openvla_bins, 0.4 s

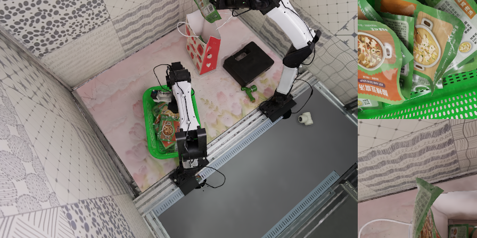R 141 -494 818, -61 -40 69, 79 -34 51, 4. L -15 -55 925, -11 37 92, 19 -90 39, 43. Camera 1033, 1 -30 -95

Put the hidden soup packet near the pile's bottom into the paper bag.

128 129 128 128 127 129 0 128 127 128 128 128 130 125
